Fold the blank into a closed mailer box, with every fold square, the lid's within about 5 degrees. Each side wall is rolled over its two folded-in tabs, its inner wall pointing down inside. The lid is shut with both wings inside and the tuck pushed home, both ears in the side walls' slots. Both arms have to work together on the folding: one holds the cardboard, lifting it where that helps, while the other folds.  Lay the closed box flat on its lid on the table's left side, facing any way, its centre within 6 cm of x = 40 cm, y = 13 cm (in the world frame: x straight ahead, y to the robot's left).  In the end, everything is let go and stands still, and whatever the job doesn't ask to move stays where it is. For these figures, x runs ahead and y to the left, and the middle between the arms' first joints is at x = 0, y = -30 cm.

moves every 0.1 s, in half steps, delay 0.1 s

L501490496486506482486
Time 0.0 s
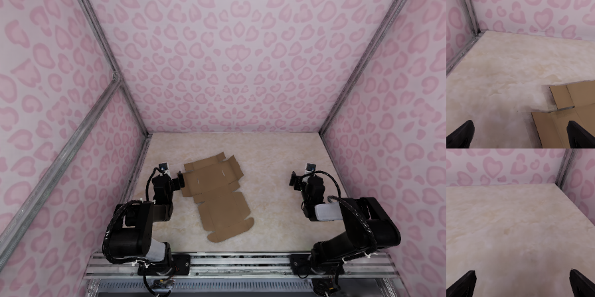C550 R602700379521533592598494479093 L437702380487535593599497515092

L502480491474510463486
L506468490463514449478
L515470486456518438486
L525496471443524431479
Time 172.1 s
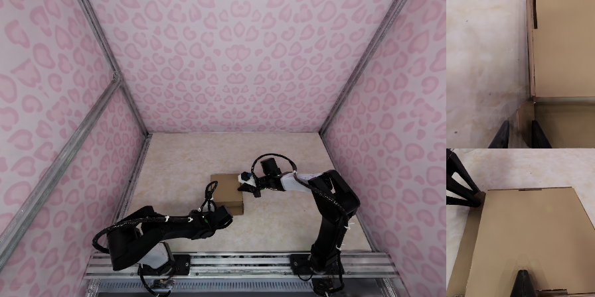C550 R520708361414550500501501600000 L486720339495574567600504504023

R507516501498504493500 L516498500
R506516500498504493500 L514500499
R507514501498504493500 L510500498
R507516501498504493500 L504502498
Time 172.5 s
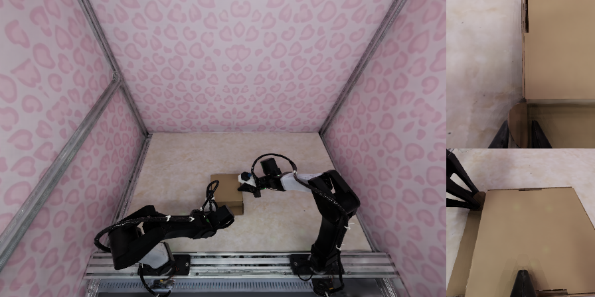C550 R520708361414550500501501600000 L488719339496574567600502504023

R506516500498504493500
R506516500498504493500
R507514501498504493500
R506516500498504493500
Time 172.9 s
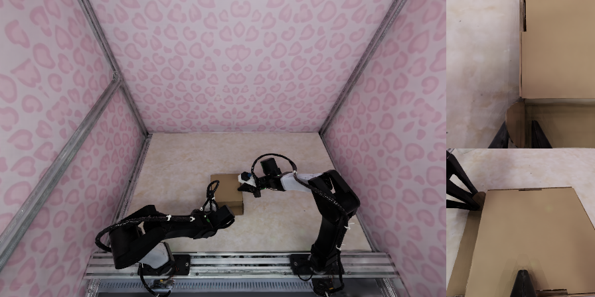C550 R520708361414550500501501600000 L489720339496575566600502504023

R507516501498504493500
R507514501498504493500
R507516501498504493500 L506500500
R506516500498504493500 L513500501
R507516501498504493500 L521500500
R507516501498504493500 L523500501
R507514501498504493500 L513498501
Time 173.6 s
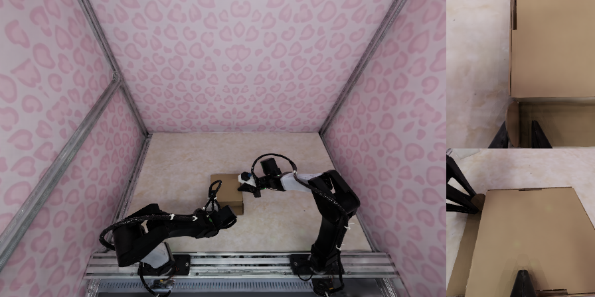C550 R520708361414550500501501600000 L492720339497575566600502503023

R506516500498504493500
R506516500498504493500
R507514501498504493500
R507516501498504493500
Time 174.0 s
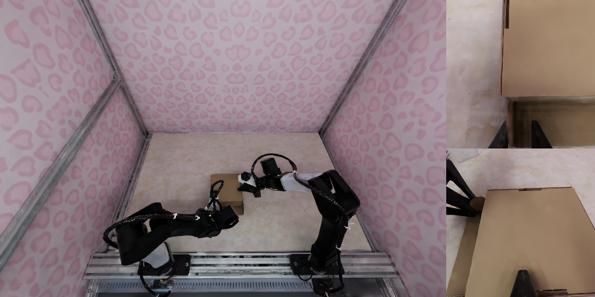C550 R520708361414550500501501600000 L492720339496575566600502504023

R507516501498504493500
R506514500498504493500 L493498502
R507514501498504493500 L487498502
R507514501498504493500 L485498502
R507514501498504493500 L480498501
R507514501498504493500 L476498500
R507514501498504493500 L473500500
R507514501498504493500 L477502501
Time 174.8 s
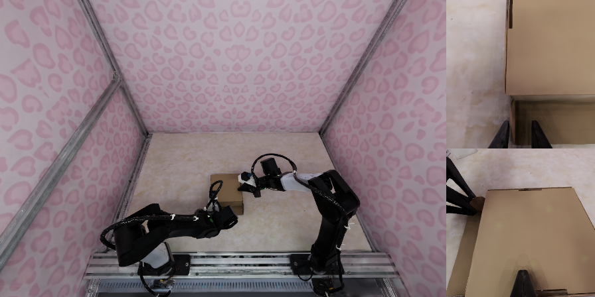C550 R520708361414550500501501600000 L491719339496575566600501504023

R507514501498504493500 L483502501
R507514501498504493500 L489502501
R507514501498504493500 L489502501
R507514501498504493500 L489502501
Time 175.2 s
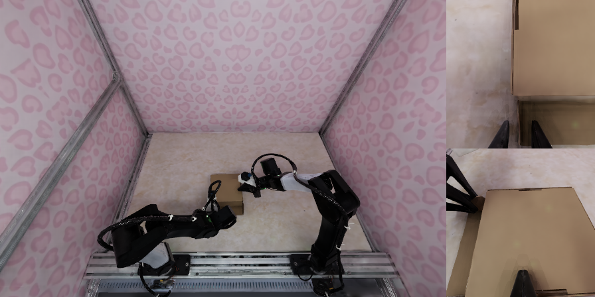C550 R520708361414550500501501600000 L490719339496575566600501504023

R507514501498504493500 L489502501
R507514501498504493500 L490502499
R507516501498504493500 L494500500
R506514500498504493500
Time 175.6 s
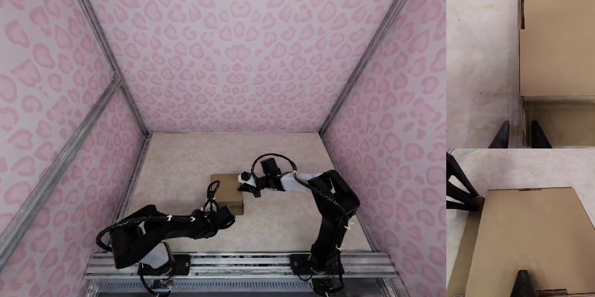C550 R520708361414550500501501600000 L489720339496575566600502504023

R507514501498504493500
R507514501498504493500
R507514501498504493500
R507514501498504493500
R507514501498504493500 L500492503
R507514501498504493500 L500482506
R507514501498504493500 L501474508
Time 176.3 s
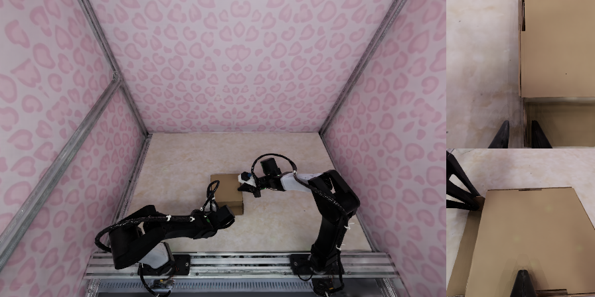C550 R520708361414550500501501600000 L488719339496574567600502504023

R507514501498504493500 L504470511
R507514501498504493500 L503476508
R507514501498504493500 L500482506
R507514501498504493500 L496490502
